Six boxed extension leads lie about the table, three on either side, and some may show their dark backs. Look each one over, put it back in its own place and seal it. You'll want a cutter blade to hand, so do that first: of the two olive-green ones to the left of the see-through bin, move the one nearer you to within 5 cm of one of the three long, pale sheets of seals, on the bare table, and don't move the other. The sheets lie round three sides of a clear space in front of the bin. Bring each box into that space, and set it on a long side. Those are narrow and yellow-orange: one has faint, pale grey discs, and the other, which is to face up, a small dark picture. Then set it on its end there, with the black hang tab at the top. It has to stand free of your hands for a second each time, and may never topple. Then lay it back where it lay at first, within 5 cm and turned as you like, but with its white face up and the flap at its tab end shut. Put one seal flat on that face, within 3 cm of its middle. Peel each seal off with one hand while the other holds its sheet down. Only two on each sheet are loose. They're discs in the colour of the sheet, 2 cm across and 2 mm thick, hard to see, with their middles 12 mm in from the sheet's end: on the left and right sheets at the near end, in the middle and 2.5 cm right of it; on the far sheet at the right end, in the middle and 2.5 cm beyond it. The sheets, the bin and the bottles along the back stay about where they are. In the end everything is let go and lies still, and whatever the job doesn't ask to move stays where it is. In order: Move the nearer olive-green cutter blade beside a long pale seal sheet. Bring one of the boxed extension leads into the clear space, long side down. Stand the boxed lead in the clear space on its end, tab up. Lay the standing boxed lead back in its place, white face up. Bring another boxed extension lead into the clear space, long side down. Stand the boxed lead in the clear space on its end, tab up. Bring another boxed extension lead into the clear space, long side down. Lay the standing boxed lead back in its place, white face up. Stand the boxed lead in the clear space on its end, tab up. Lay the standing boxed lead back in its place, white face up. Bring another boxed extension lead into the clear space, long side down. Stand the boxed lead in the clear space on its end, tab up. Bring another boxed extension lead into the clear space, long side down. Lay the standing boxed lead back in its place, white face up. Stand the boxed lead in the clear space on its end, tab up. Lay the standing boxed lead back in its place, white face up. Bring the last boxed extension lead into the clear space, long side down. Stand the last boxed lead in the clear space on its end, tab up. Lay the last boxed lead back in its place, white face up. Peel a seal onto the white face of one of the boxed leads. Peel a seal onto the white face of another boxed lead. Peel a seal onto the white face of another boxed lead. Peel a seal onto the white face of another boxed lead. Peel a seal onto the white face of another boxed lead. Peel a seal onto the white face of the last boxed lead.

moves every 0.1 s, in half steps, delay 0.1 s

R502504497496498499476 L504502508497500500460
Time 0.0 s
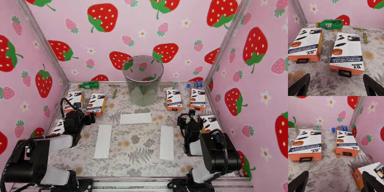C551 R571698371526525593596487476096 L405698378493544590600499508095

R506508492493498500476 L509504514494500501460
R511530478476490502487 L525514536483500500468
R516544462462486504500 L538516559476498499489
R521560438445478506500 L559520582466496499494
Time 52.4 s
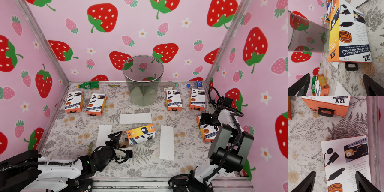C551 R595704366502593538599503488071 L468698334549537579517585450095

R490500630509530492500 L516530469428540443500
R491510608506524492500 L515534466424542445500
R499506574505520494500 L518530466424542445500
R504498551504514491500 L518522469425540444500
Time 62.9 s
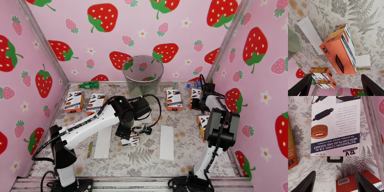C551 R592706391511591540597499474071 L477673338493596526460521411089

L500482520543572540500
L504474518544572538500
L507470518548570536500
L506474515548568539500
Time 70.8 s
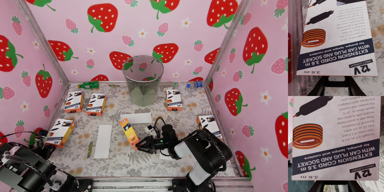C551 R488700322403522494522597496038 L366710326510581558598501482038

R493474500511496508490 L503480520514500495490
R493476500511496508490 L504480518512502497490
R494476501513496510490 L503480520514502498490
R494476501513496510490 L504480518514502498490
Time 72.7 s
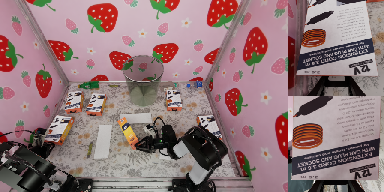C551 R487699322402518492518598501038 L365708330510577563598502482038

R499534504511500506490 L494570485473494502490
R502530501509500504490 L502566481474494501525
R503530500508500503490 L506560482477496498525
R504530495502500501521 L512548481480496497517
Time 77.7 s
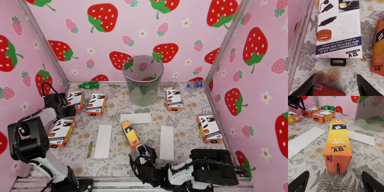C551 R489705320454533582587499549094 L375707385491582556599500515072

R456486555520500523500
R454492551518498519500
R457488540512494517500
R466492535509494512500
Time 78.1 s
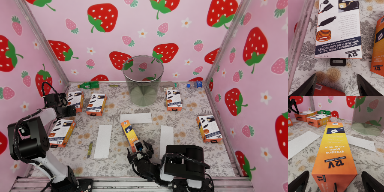C551 R485708329458526587590497544094 L375707385492582556599500515072

R476490525506494509500
R482492517502494507500
R485498506501494506460
R490500500500494503460
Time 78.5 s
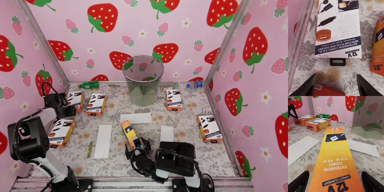C551 R483707334458522588590499543085 L375707385492582556599500514072

R491502498500494503461
R492502497500494503482
R492502497499494502488
R492502497499494502489
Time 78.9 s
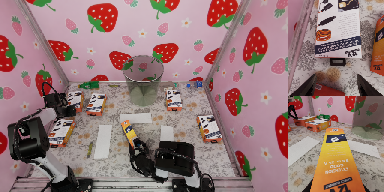C551 R482707334458521588590499543050 L375707385492583556599500514072

R494502498499494502489
R497494498
R498486499498496499490
R502484497493498492490
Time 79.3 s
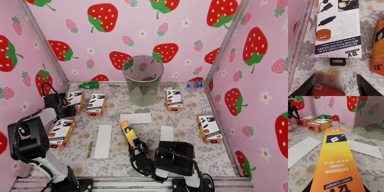C551 R482707334456521587589500545050 L375707385492583556599500514072

R506480499489498484490
R513488500480500477490
R519504502471502468490
R522504501466504469490
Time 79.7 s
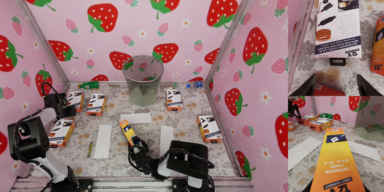C551 R481703334455527585588497547050 L375707385492583556599500514072

R526498499463504470490
R528488496459504474490
R530480493456504475490
R536480489452506474490
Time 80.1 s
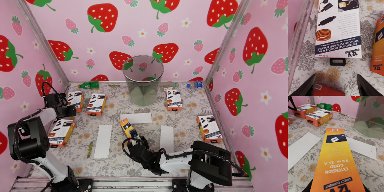C551 R482698336459544580588496547050 L375707385492583556599500514072

R539482484448506473490
R544484478442506471490
R548482473437508470490
R552476467431508468490
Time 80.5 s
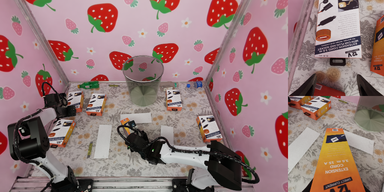C551 R483691337465564569589500545050 L375707385492583556599500514072

R554474461428508466490
R556480455420508463490
R561486448414508461490
R558488449412510461490
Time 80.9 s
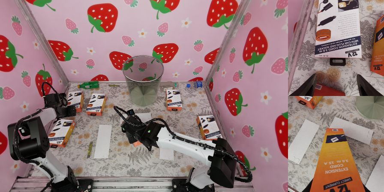C551 R484682337474584547591505541050 L375707385492583556599500514072

R556486449412510464490
R546502459417510468490
R540514467421510468490
R534530475432508471490
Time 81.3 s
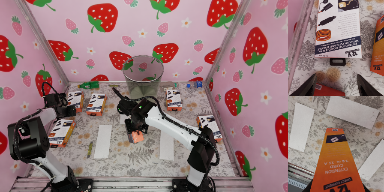C551 R486679339485598516594509533050 L375707385492583556599500514072

R527534480444506475490
R528526476458504479490
R525512476472502484490
R524498471481500488490
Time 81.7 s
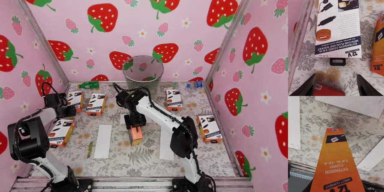C551 R485685342494600495596508526050 L375707385492583556599500514072

R524492471486498489490
R526492472487498490490
R525492474487498490490
R525494474487498490490
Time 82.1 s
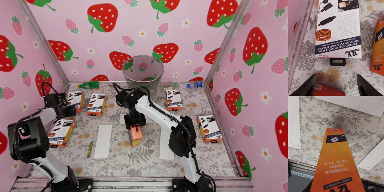C551 R485685342494600493596508526050 L375707385492583556599500514072

R525494474488500489490
R522496477490500490490
R519498482492500491490
R512498487494500495490
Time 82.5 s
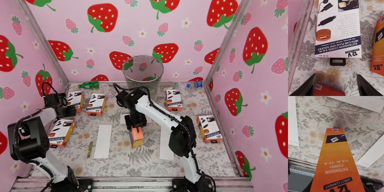C551 R487685340496599489596506526050 L375707385492583556599500514072

R508498493
R502500497
hold
hold
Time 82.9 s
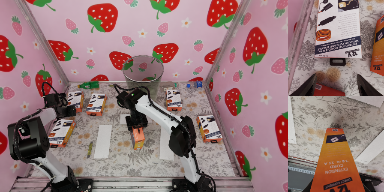C551 R488684338498599487596505526050 L375707385492583556599500514072

hold
R499506502500500497490
R499512502
R498526503495500494490
R498538503492500491490
R499546502490500487490
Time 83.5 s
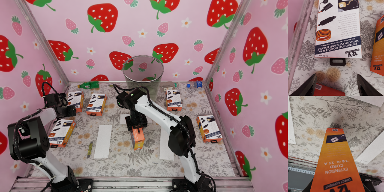C551 R488686339500599486597504526050 L375707385492583556599500514072

R502544501490500487490
R503532500492500491540
R504520498495500494540
R503510500498500496533
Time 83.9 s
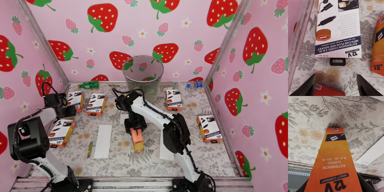C551 R488693339505598481597500526075 L375707385492583556599500514072

R502506501500500497507
R499500512510502497500
R496494522520502500500
R497468520532504504500
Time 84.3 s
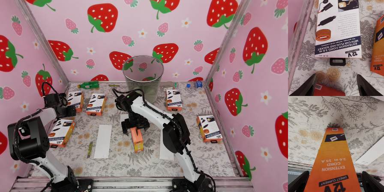C551 R488693339505598481597500526094 L375707385492583556599500514072

R500444517544504508500
R506420492538510513494
R504406471530514517494
R502414464508528523500
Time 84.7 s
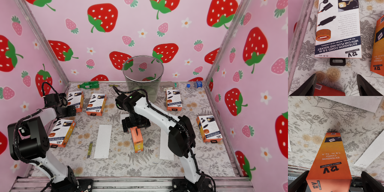C551 R488686340501600495597501523091 L375707385492583556599500514072

R502428467491542526500
R499442474476554532500
R492442484468562539500
R490446493465566544500
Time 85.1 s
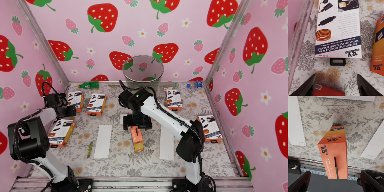C551 R489677336488599492599512506089 L375707385492583556599500514072

R486452495462566544500
R483466492459566542500
R483478492453566540500
R482478494451564538500
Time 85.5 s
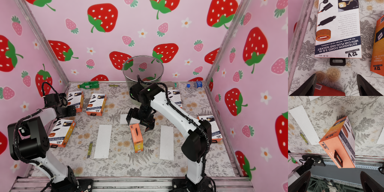C551 R489672337467592481591526469089 L375707385492583556599500514072

R478472499453564540500
R477466500453562542500
R476462502454562545500
R479468504452558544500
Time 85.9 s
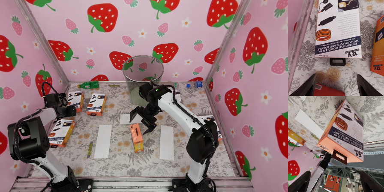C551 R489672337446580474571526434089 L375707385492583556599500514072

R480474507452556544500
R485484506450552540500
R493490502451548536500
R498490499460540530500
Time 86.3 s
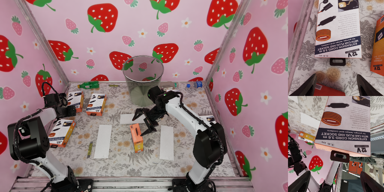C551 R489673337428564474544514411089 L375707385492583556599500514072

R504490495466532525500
R502486494478522519500
R500486493488514513500
R498484493494506511500
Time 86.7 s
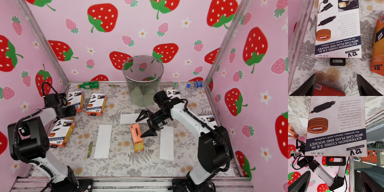C551 R491675337419554477528500404089 L375707385492583556599500514072

R496484495498502509500
R496484495501502508500
R496486495501500508500
R496486495501500508500
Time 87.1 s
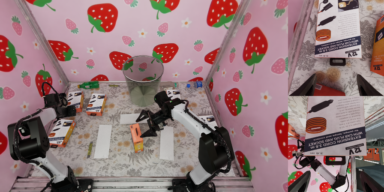C551 R491675337418553477526499403089 L375707385492583556599500514072

R496486495501500508500
R498490496501500506500
R500492497
hold
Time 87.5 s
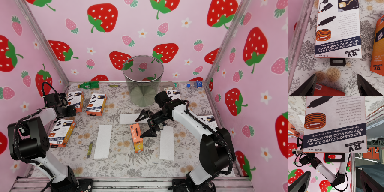C551 R491673336417551477526500403089 L375707385492583556599500514072

hold
hold
hold
R494506501502502501500 L501508506
R489512502 L500516513502500501500
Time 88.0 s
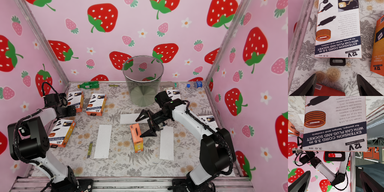C551 R491673336417550478526500403089 L375707385492583556599500514072

R480520503502504501475 L498534526
R472524507504504501475 L497542538506500502500
R472528504504502501487 L493542540506500502500
R475526504 L491534538508498503500
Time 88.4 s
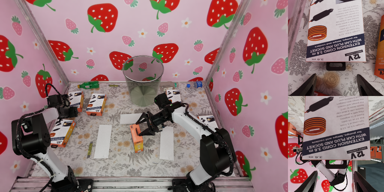C551 R489676336416549479523499403065 L376714387493584554599499513072

R483522502 L492518531508498503500
R487522500502500497500 L494508525508498503500
R490518500 L492500517506498502500
R492512501 L492496514506498502500
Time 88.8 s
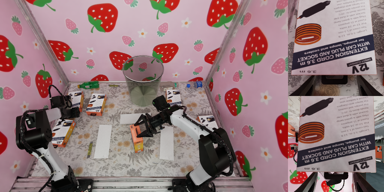C551 R487679336415548479523499403065 L376719390494584554599499513072

R494512501 L492494511
R494512501 L493494510
R496512499 L494496508
R496512502 L494496508
